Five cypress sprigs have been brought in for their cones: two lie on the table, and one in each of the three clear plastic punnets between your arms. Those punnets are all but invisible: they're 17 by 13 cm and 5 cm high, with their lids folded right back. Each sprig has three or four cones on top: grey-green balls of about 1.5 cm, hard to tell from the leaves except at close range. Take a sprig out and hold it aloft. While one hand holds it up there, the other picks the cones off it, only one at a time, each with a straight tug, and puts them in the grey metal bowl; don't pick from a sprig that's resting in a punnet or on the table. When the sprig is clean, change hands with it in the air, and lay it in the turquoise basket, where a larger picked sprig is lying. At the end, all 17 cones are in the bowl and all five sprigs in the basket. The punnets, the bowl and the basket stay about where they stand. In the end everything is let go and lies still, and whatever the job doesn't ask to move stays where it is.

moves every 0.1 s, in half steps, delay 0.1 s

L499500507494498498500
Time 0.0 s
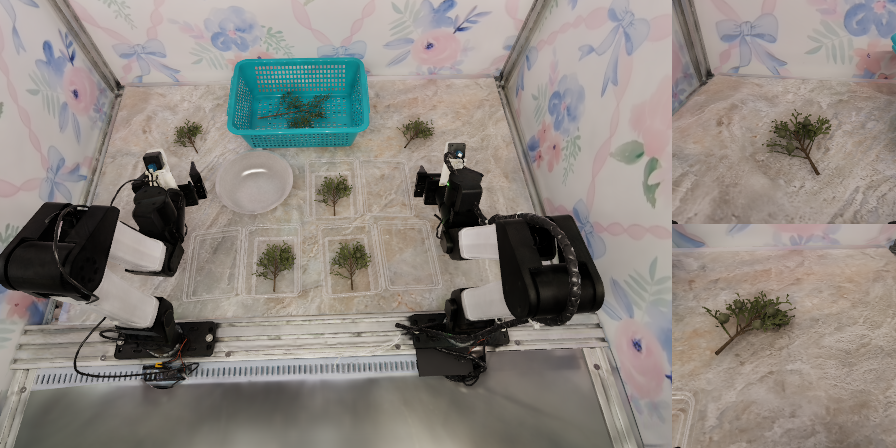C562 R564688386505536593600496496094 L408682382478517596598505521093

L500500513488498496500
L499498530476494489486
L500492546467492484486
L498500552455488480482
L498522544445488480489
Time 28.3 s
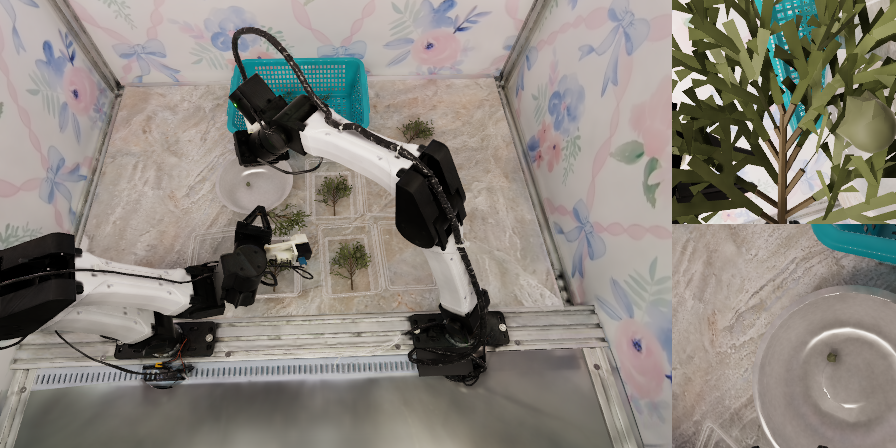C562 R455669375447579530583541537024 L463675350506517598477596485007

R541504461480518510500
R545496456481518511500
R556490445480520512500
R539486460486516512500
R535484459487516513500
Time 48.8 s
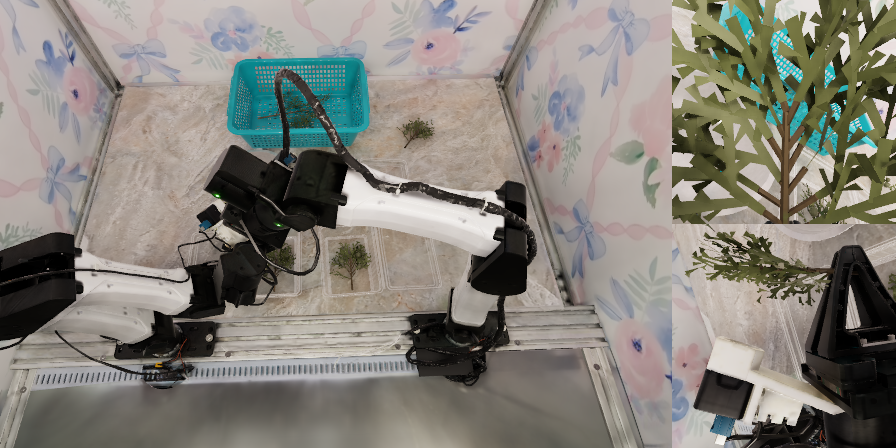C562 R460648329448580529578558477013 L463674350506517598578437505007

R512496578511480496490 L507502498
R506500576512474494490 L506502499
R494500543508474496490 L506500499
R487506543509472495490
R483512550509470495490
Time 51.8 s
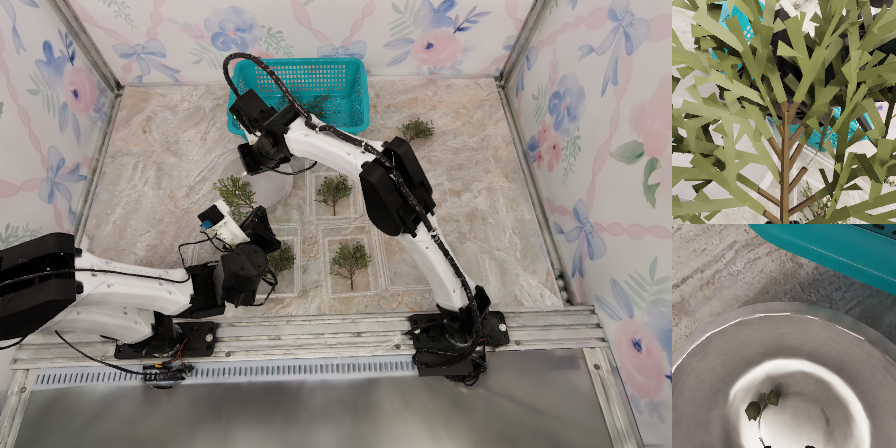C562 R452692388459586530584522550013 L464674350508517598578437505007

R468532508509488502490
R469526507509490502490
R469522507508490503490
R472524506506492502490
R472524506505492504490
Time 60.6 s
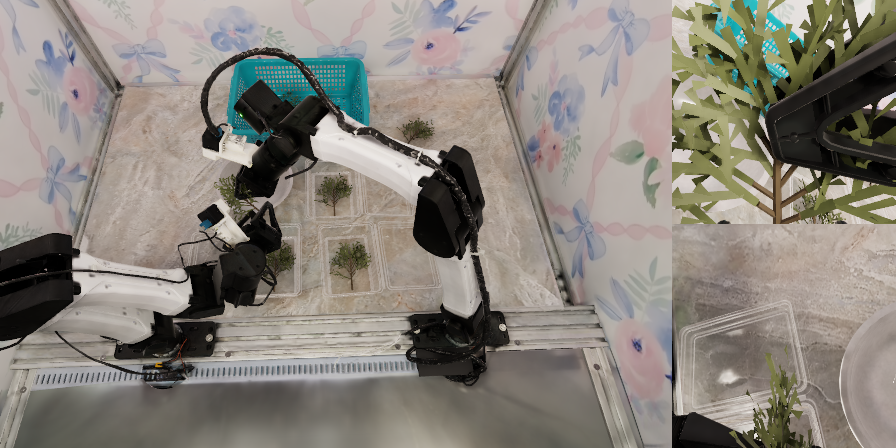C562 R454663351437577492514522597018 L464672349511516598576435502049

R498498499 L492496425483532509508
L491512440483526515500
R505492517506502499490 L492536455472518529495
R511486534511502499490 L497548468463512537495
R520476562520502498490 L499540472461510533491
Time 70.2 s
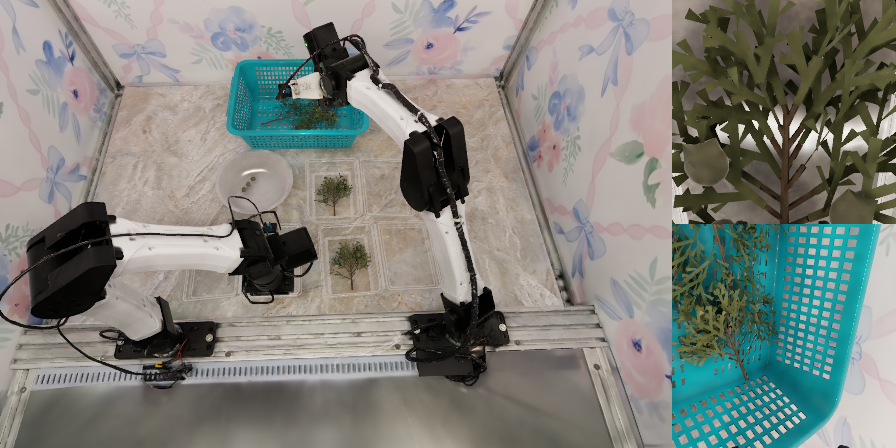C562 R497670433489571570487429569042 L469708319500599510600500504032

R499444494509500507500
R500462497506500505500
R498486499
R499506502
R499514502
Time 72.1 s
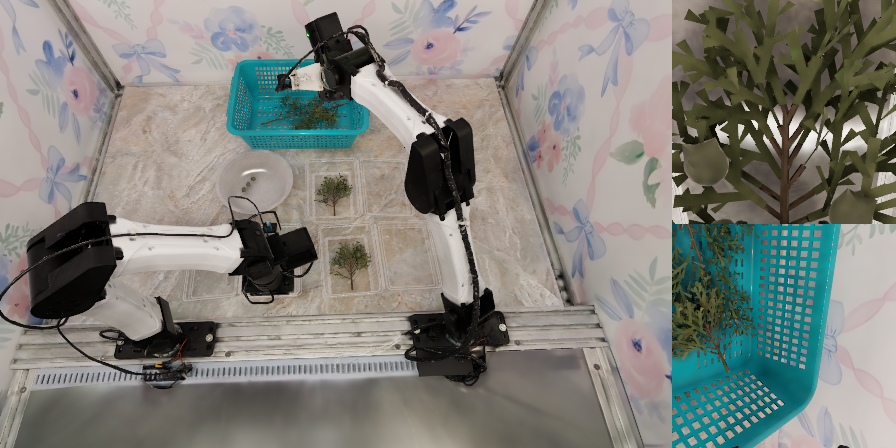C562 R497663432487567573489426566042 L469708319500599510600500504032

R500496500
hold
hold
hold
L498500499500498500468
L498500499500498500468
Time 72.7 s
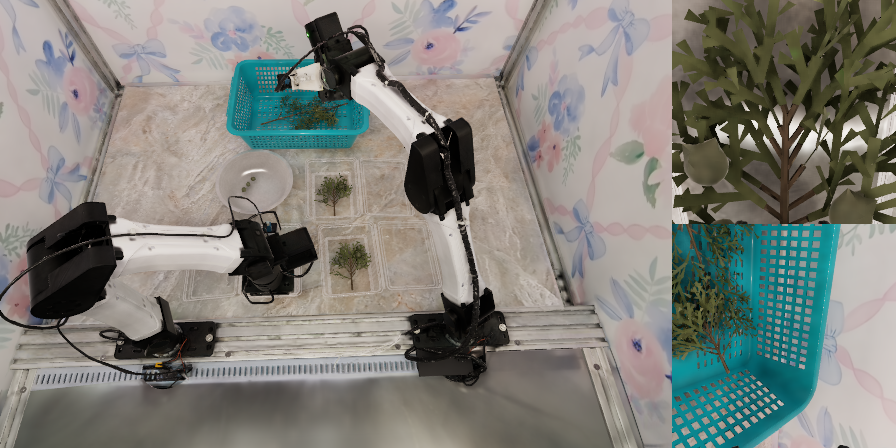C562 R497662433487567573489426566042 L469708319500599510600500504022

L498500499500498500488
L500500500500498500494
L500500500500498500494
L500500500500498500494
L502480504
L503460505
L507432508
L515406514
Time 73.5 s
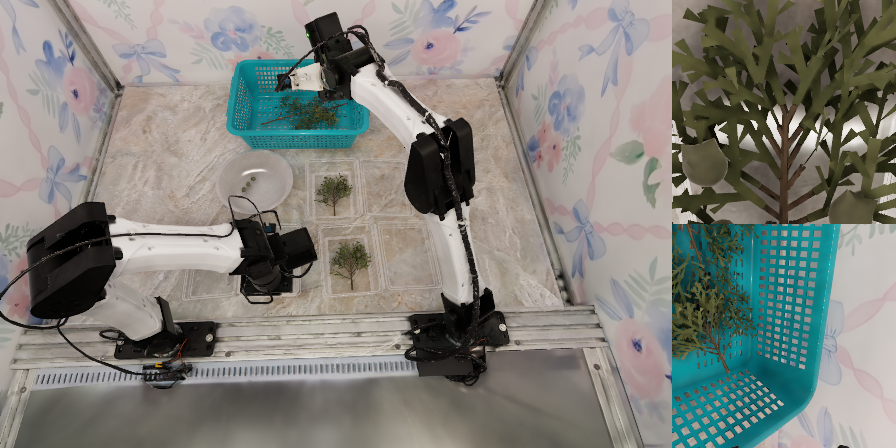C562 R497662433487567573489426566042 L468707318497600509600503503007

L517390514502498494494
L508412509
L499416504503500500494
L493414502503502502494
L498398506504504501494
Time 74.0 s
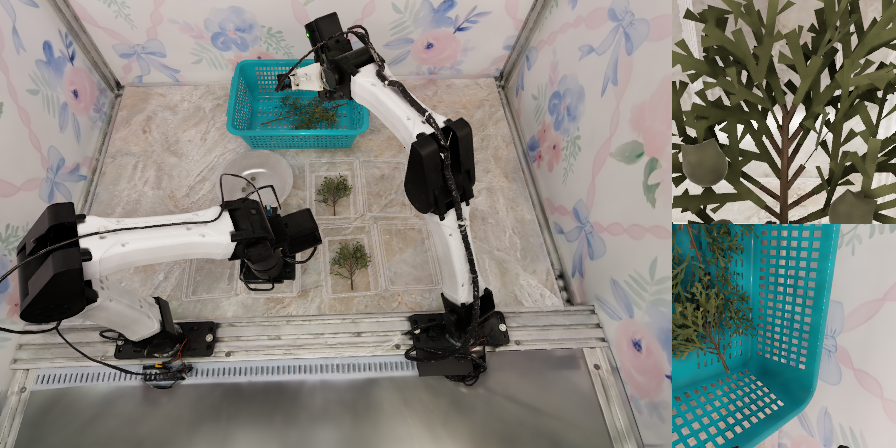C562 R497662433487567573489426566042 L470692320498599510600502503007

L500410510506502499494
R499498489496506505500 L495428513515512507494
R497496478494510508500 L488446516523522516494
R494492452488520516500 L488454521531532522494
R493484431483530522500 L492458529536534523494
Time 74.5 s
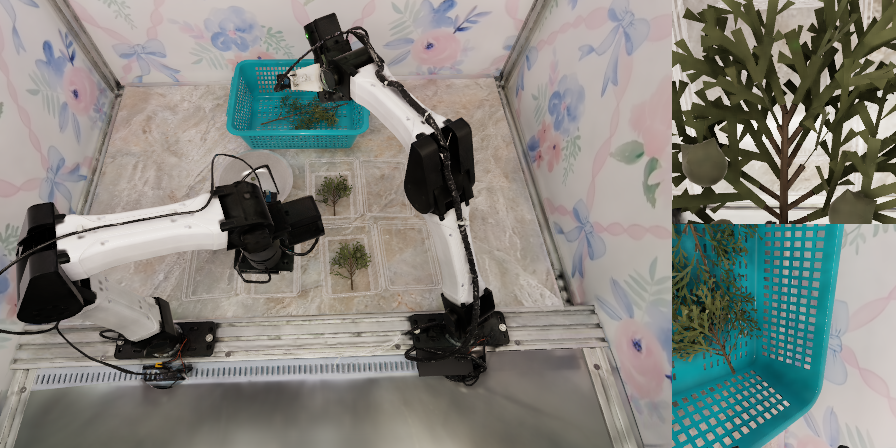C562 R496664431487569571493428569042 L470679321493598519600508496007

R495476412479538530500 L494462536539536525494
R501464404478542531500 L495466539540536526494
R507458404478546534500 L496464540540536526494
R510462406477548533500 L498462542541536525494
R510470406475548531496 L498464542540536526494
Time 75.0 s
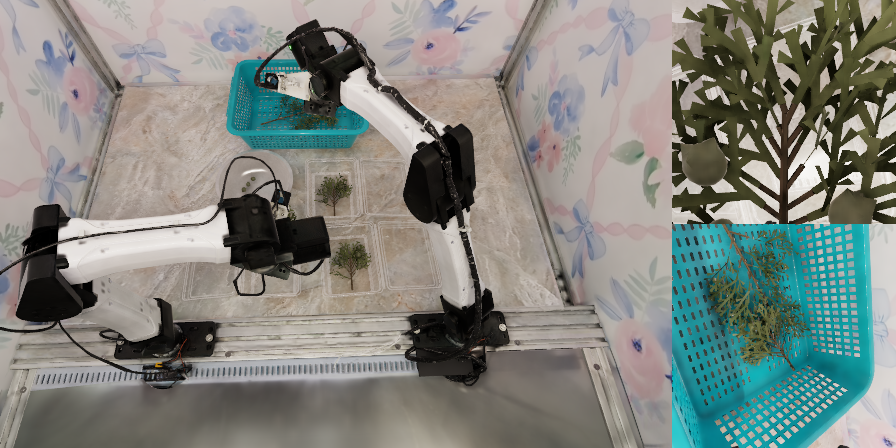C562 R492662416489576564517438577042 L468675325485591539595525479007

R510474403475548531500 L498466542541538529494
R507472404475548531500 L495476542538538532494
R508466402477548533500 L492486542534536537494
R508468402474548533500 L495492542533536539494
R506472401474548533500 L501492541532536537494
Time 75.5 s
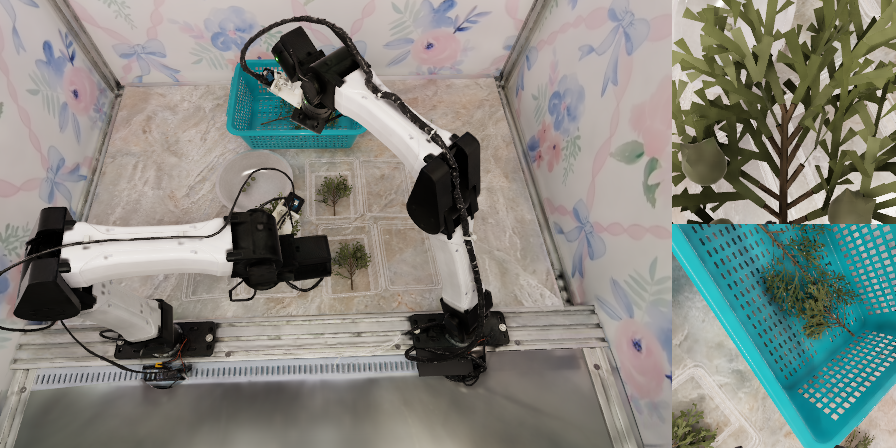C562 R490658400490583555548455576039 L466672330480578559581547465007

R505476400471548533500 L504492541532538537494
R505476400471548533500 L506492541530538536494
R503478398471546533495 L508492542530538536494
R506480398471546533495 L509490540530538536494
R505480400471546533500 L510488539531538535494
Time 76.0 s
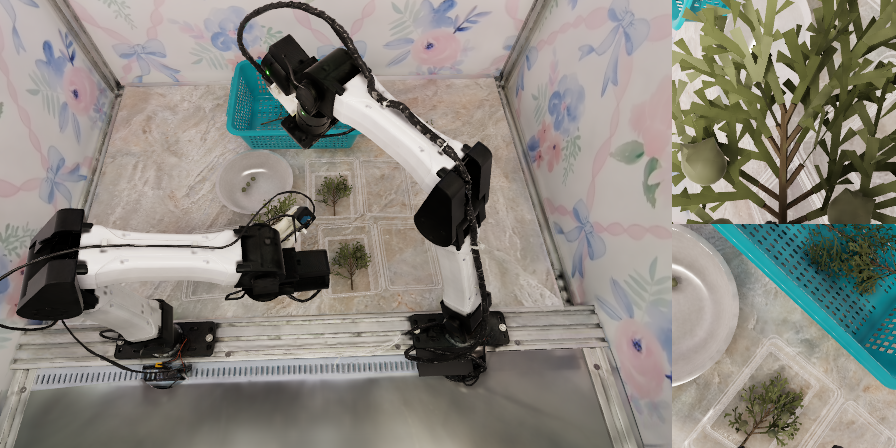C562 R487655382486588545573479565035 L464674335476563574556571458007

R504478401471546533500 L513486538533538533494
R500478403471548533500 L513482538534536532494
R500480403473546532500 L515476540533536529494
R501488404473546532500 L518472539533536529494
R502496407473546532500 L518472539532536527494
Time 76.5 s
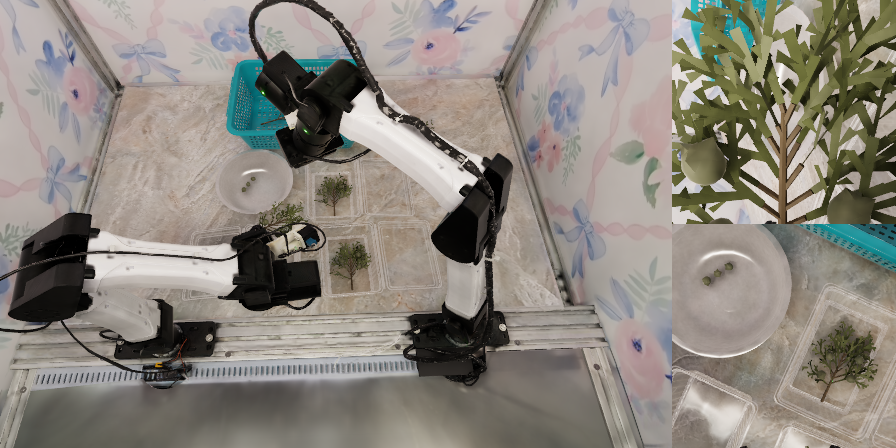C562 R485652363478591534590506543034 L462678340482545588520589459007

R501506412471548533500 L519470540535534527494
R494510424476546534500 L520470539533532523494
R492506448483536528500 L525464533527524514494
R491504460487530526500 L529458531527520508494
R489502469489526524500 L531454529525518504494
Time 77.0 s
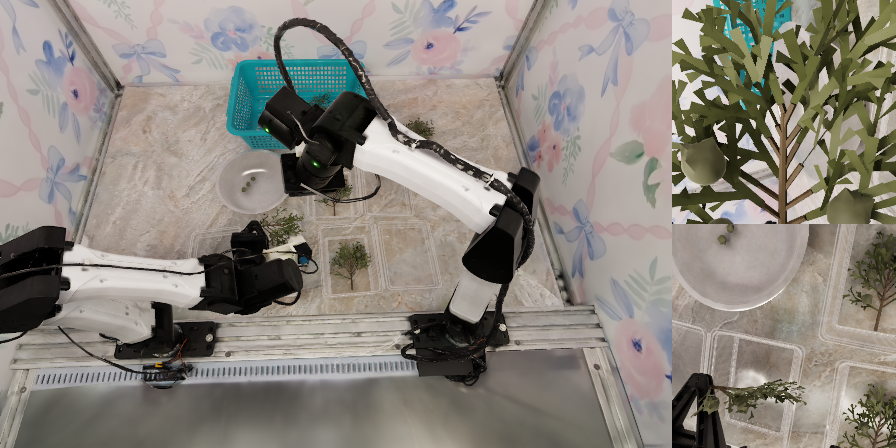C562 R484655349472592526595524518034 L460680344493532595491594468007

R493504467490524523500 L522460527523516503494
R493498474492518519500 L520456523521512499494
R494494478495516516500 L524454521519512495494
R495494483496514515500 L524456519516512492494
R496498482497512513500 L519460518515510491494
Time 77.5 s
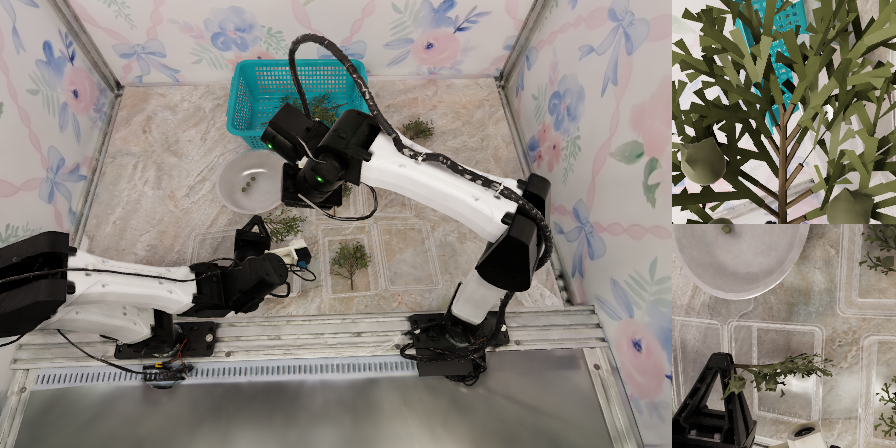C562 R483658343467591524594532506034 L460680347499523597476594477007

R499498482497510510500 L518464516513512490494
R500496484498508509500 L519466515511510486494
R500494487500508510500 L519466515510510487494
R503496487500508510500 L520466513510510487494
R505494491499506507500 L517470511508508486494
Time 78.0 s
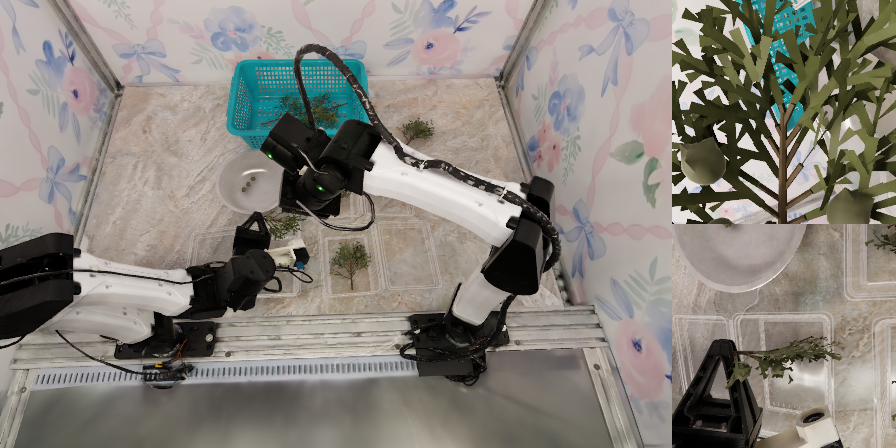C562 R483659341465591523593536500034 L461679349502520598470594482007

R502490494501504506500 L515474510507506485494
R501490498 L517474508506504482494
R501490498 L515474507506502482494
R503490500 L514476508506502482494
R503490500 L511478506505502484494
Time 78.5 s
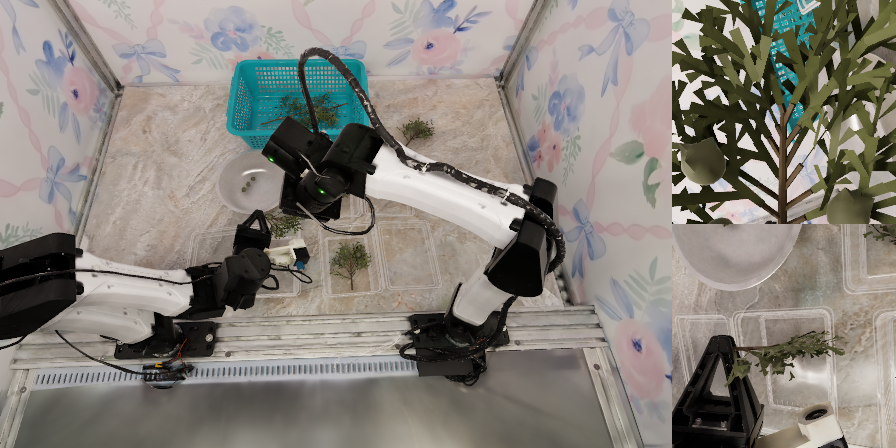C562 R483659340465591523593537497034 L461678349504519598470594483007

R503490500 L509482505504502485494
R504492498 L506488502503502490494
L504492501502500494494
L500496500
R500506500
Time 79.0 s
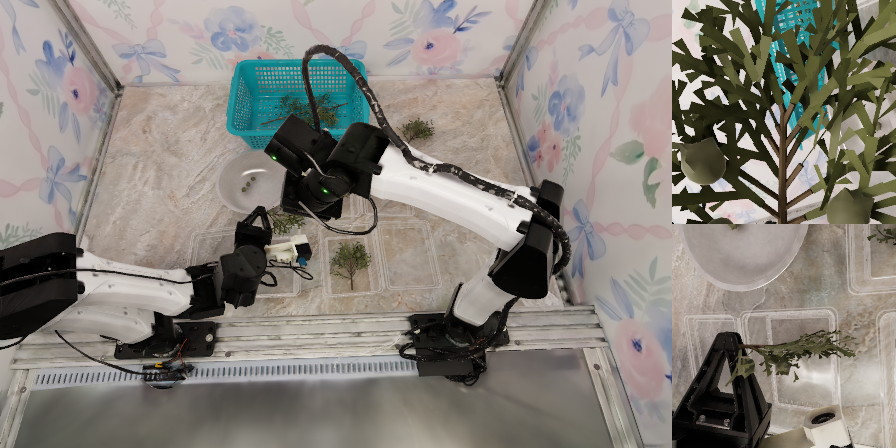C562 R483657340463590524592539498034 L463675350506516598476596485007

R500506500
hold
hold
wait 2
R493516505
R487532510
